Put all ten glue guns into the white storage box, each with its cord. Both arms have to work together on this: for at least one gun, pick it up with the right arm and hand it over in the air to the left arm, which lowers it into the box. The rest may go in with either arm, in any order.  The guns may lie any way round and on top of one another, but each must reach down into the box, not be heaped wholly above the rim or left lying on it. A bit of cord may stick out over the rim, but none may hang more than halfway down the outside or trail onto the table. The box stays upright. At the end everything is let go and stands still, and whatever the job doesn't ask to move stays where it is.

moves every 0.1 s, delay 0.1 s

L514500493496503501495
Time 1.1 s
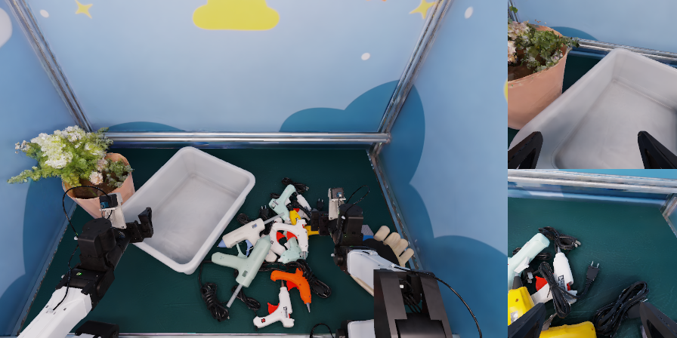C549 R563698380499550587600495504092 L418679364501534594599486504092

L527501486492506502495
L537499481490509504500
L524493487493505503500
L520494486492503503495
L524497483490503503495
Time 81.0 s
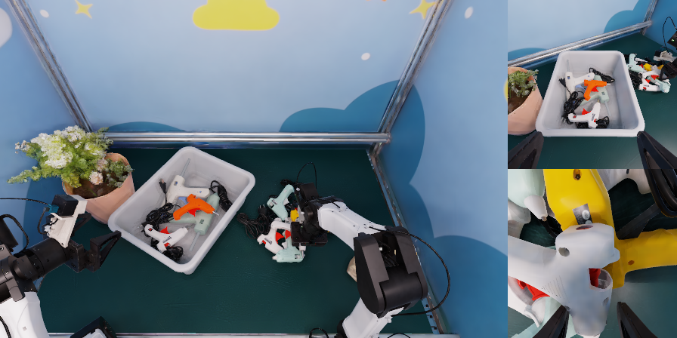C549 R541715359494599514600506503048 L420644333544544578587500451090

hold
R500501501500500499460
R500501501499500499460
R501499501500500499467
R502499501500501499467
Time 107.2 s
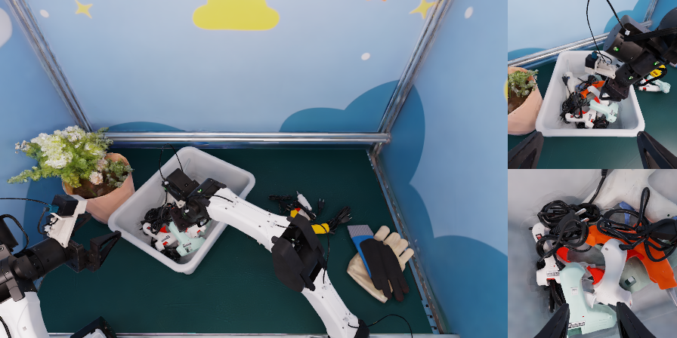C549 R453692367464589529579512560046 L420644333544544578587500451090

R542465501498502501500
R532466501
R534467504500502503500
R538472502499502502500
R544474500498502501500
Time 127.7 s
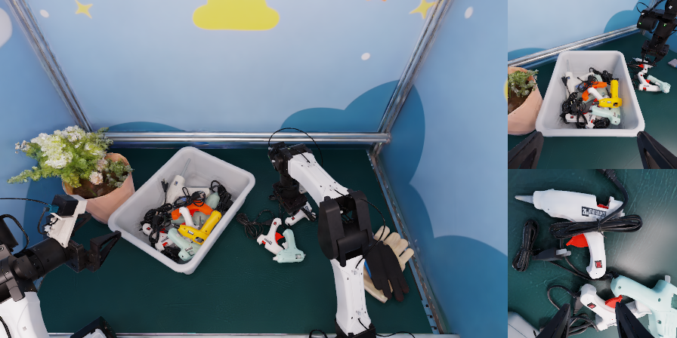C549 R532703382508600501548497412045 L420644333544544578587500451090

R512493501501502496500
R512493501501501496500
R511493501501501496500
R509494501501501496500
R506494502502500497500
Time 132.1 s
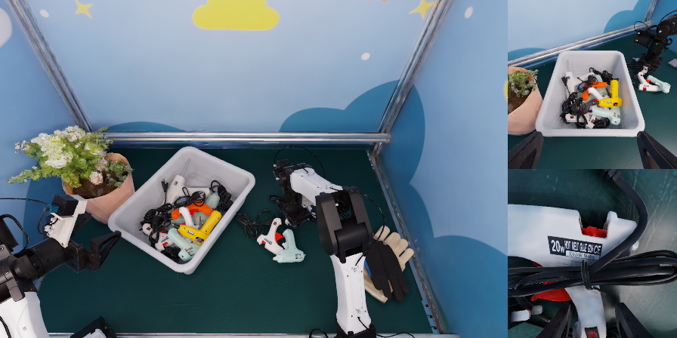C549 R538721382512599501545496411036 L420644333544544578587500451090

R499498500500500500474
R499498500500500500474
R500498500500500500474
hold
hold
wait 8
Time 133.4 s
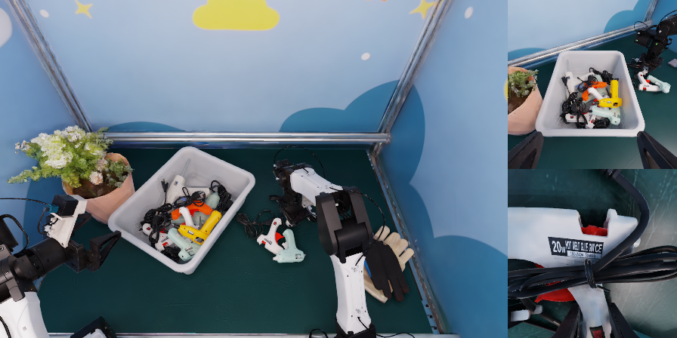C549 R538721382512599501545495411028 L420644333544544578587500451090

hold
hold
hold
R498477501
R497455501
R491437500503496502490
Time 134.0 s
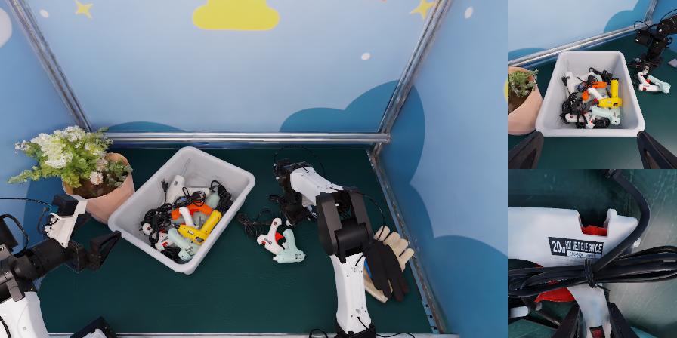C549 R537718382512599500545494411028 L420644333544544578587500451090

R486428496504492504490
R477427488505487506490
R469429485506482508490
R462435483506479509490
R459439484507479510490
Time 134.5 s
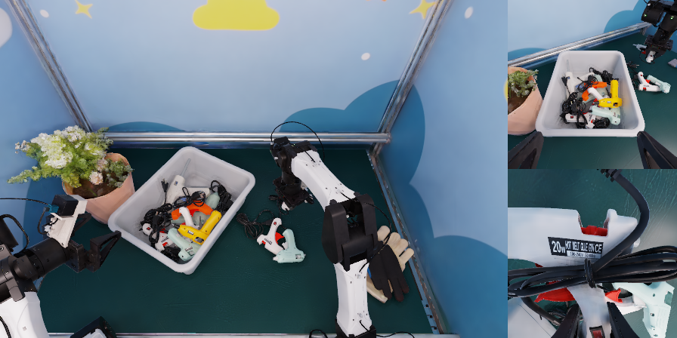C549 R529692382503600508558505419028 L420644333544544578587500451090

R453446484509479511490
R448451484510479511490
R448462484509481510490
R449470487508483510490
R453477490507485509490
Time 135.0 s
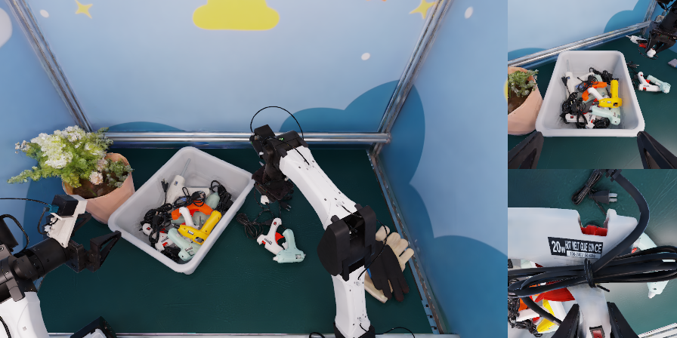C549 R509677375489598515575518437028 L420644333544544578587500451090

R454483491507486508490
R452488493506486508490
R450495494505486508490
R448499496506486508490
R447503497506486508490
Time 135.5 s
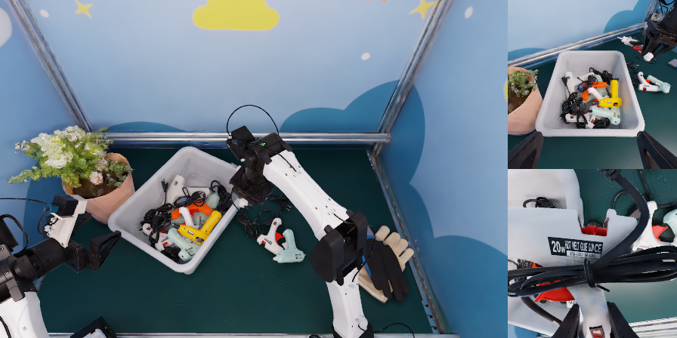C549 R495672370480597515583525450028 L420644333544544578587500451090

R446504497507486509490
R444502499508486511490
R443501500509486511490
R443501500509486511490
R442503500509486512490
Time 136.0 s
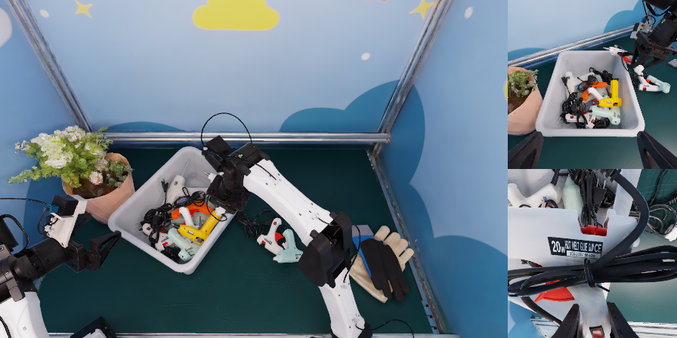C549 R476675364470594514589533467028 L420644333544544578587500451090

R441503499509485512490
R441503500509485513490
R441507501508489511490
R442510502507492509490
R443512502506495507490
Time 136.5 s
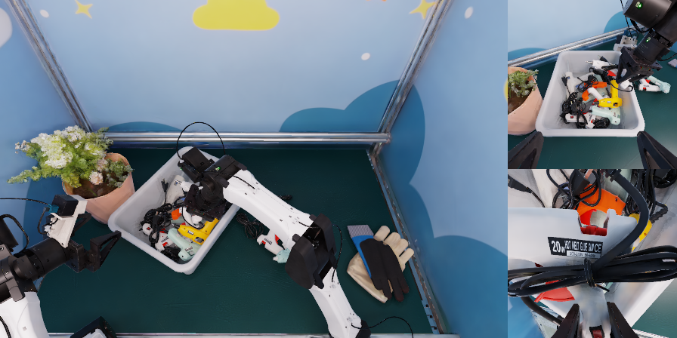C549 R459680361462592513590540482028 L420644333544544578587500451090

R449519503505497506490
R457526503503499505490
R464528505503501504490
R471519509504502505490
R475515510505501506490
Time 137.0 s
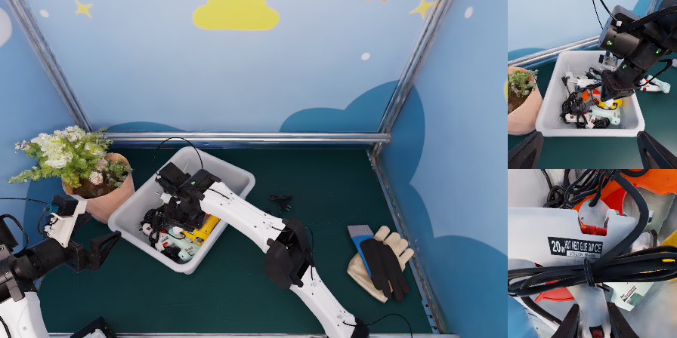C549 R447691359462592510591539485028 L420644333544544578587500451090

R480511510505501506490
R482513509505501505490
R485516507504501504490
R486516507504501504490
R486515506504501504490
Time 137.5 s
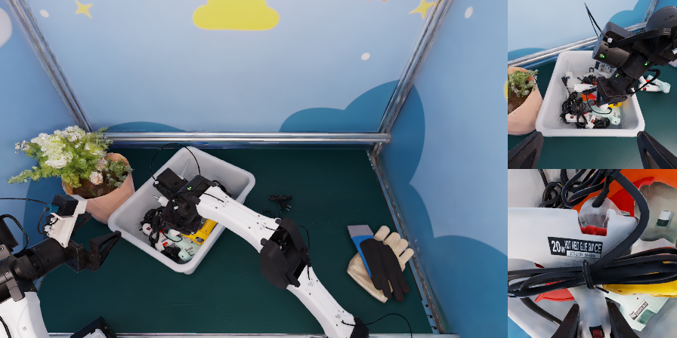C549 R444696360461591511590540485028 L420644333544544578587500451090

R486512506504501504490
R487512504504500504490
R488513504503500504490
R488514504503500503490
R489513503502500503490
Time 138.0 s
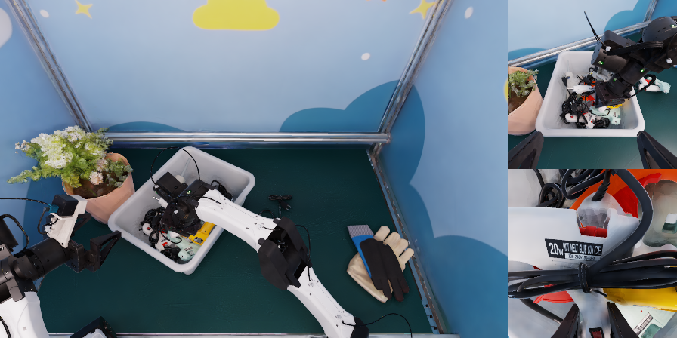C549 R443699360460591513590541485028 L420644333544544578587500451090

R490512503502499503490
R490512503502499503490
R490511503502499502490
R491510502
R491509502
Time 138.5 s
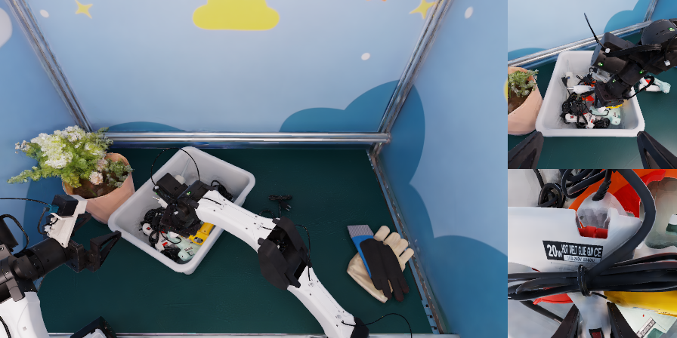C549 R443700361460591513590542485028 L420644333544544578587500451090

R491509502
R492508502
R493507501
R494506501
R496504500
